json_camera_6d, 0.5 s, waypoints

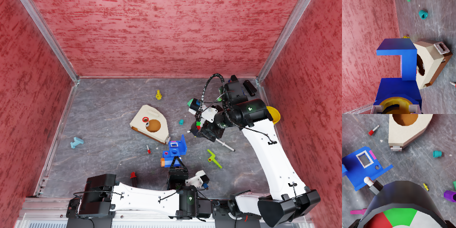R 122 46 728, -46 24 86, 45 -77 46, 68. L 19 186 744, -4 -65 76, -13 76 64, 36. Camera 924, -1 -52 -85
{"right": {"position": [0.122, 0.046, 0.728], "rotation": [-0.768, -0.592, -0.246, 0.447, -0.769, 0.456], "gripper": 0.068}, "left": {"position": [0.019, 0.186, 0.744], "rotation": [0.990, 0.072, 0.119, -0.132, 0.759, 0.638], "gripper": 0.036}}

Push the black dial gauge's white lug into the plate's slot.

{"right": {"position": [0.057, 0.050, 0.730], "rotation": [-0.739, -0.670, -0.076, 0.479, -0.600, 0.640], "gripper": 0.026}, "left": {"position": [0.018, 0.187, 0.747], "rotation": [0.989, 0.075, 0.124, -0.137, 0.761, 0.634], "gripper": 0.000}}
